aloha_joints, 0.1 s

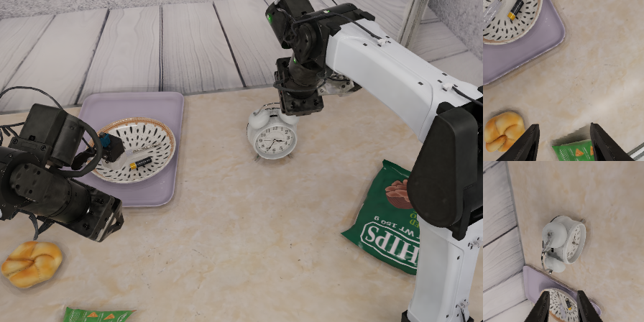R joints 19 109 106 -62 9 105, 440 -185 214, 45 -1 -89, -89 -2 -45, 29. L joints -25 76 63 -54 4 9, 269 166 168, 33 -23 -92, -58 -82 0, 50. Camera -123 0 718, 65 -10 -75, -16 -99 0
[-0.443, 1.326, 1.096, -0.939, 0.074, 0.158, 0.57, 0.329, 1.894, 1.855, -1.087, 0.159, 1.841, 0.33]

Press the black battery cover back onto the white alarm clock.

[-0.443, 1.326, 1.096, -0.939, 0.074, 0.158, 0.57, 0.336, 1.786, 1.762, -1.042, 0.160, 1.840, 0.34]
